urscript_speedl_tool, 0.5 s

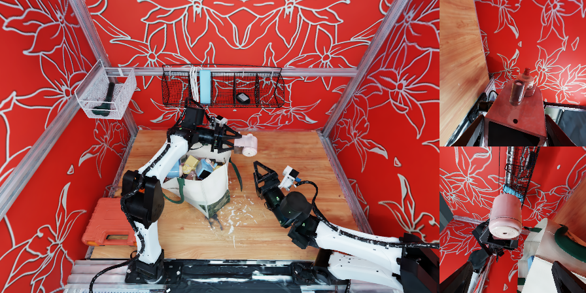R 133 592 403, -42 -10 90, 14 97 17, 86. L 64 566 515, 98 18 -8, 17 -98 -4, 62. Camera 880, 0 76 65, 100 0 0

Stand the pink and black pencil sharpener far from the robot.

speedl(in_tool([0.000, 0.001, 0.000, 0.00, 0.01, 0.00]), a=5) # right
rq_move(12) # right
speedl(in_tool([0.000, 0.000, 0.000, 0.00, 0.00, 0.00]), a=5) # left
rq_move(196) # left
